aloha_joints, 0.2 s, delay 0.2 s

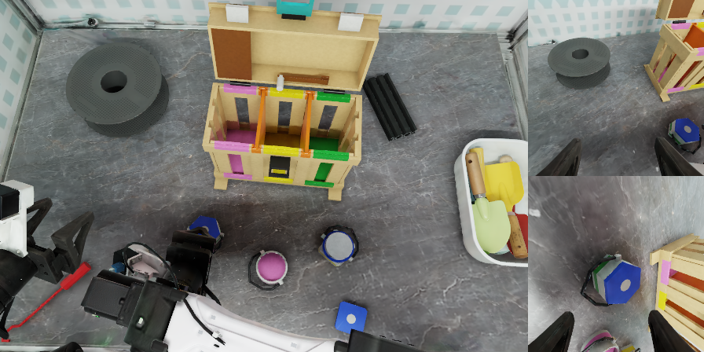R joints 76 130 108 -60 35 -6, 208 124 74, 58 -4 -81, 79 -18 58, 71. L joints 26 36 32 -35 37 22, 242 307 189, 83 -27 -49, -28 -96 5, 66. Camera 122 1 729, 33 2 -94, 3 -100 -1
[0.451, 0.620, 0.560, -0.603, 0.653, 0.393, 0.75, 1.334, 2.274, 1.883, -1.053, 0.613, -0.104, 0.80]

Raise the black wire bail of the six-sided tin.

[0.541, 0.625, 0.560, -0.547, 0.785, 0.474, 0.74, 1.354, 2.363, 2.013, -1.171, 0.650, -0.093, 0.81]
